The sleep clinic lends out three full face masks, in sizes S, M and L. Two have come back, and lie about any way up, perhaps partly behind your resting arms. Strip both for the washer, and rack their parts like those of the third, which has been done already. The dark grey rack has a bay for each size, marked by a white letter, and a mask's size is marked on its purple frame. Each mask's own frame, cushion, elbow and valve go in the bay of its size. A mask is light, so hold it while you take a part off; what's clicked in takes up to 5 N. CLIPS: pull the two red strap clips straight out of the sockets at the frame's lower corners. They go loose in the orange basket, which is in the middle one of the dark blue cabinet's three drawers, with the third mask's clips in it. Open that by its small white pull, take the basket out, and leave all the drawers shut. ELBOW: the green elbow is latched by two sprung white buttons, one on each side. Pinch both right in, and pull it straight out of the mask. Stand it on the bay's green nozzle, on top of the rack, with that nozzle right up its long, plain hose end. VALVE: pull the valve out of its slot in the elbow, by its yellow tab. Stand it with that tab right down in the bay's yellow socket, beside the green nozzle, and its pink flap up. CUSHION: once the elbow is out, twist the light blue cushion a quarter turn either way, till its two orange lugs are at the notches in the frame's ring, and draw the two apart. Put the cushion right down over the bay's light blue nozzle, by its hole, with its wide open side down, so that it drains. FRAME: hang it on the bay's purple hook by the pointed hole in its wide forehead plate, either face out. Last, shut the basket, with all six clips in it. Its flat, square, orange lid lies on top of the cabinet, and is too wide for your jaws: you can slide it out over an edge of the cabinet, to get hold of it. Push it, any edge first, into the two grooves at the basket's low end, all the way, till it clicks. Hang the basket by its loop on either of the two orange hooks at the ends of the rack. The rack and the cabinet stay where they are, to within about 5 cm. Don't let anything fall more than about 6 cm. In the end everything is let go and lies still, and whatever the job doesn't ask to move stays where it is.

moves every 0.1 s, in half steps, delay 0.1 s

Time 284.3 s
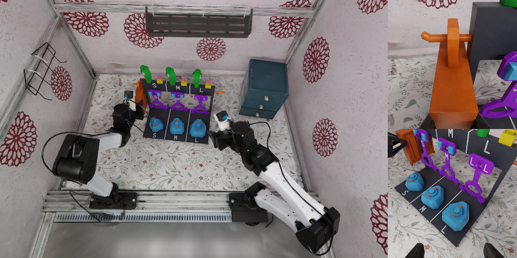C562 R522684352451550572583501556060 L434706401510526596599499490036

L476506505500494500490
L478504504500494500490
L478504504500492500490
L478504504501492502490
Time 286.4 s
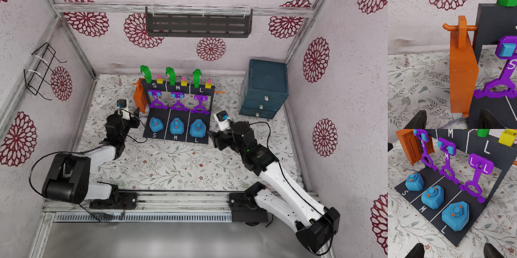C562 R522684352451550572583501556060 L429704389506523597600499494057

L508512487
L508510487
L507506490
L506500495
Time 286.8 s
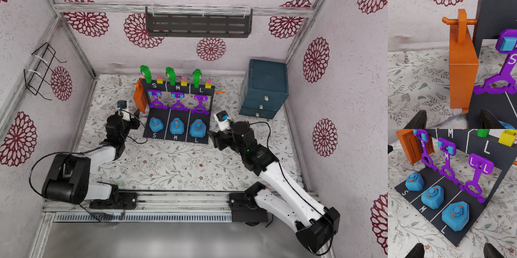C562 R522684352451550572583501556060 L429706387507525596600499493057

L503498498
hold
hold
hold
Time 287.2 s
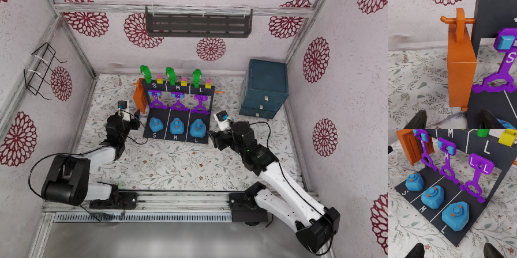C562 R522684352451550572583501556060 L429706387507526596600499493057

hold
hold
hold
hold
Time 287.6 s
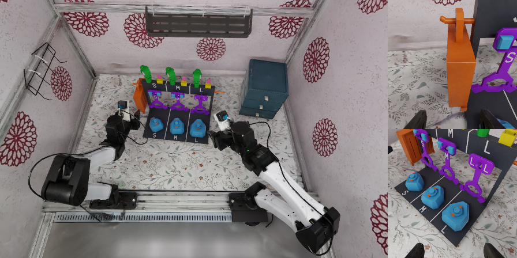C562 R522684352451550572583501556060 L430706387507526596600499493057

hold
hold
hold
hold
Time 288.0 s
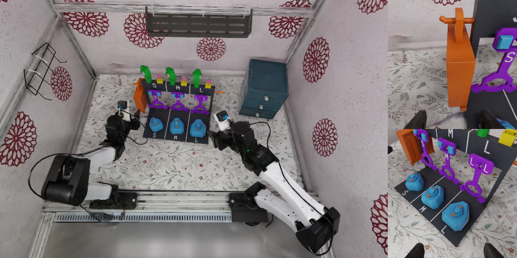C562 R522684352451550572583501556060 L430706387507526596600499493057

hold
hold
hold
hold
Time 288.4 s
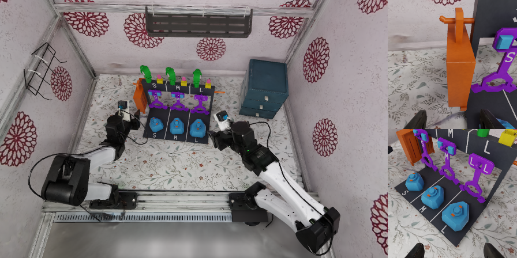C562 R522684352451550572583501556060 L430706387507526596600499493057

done
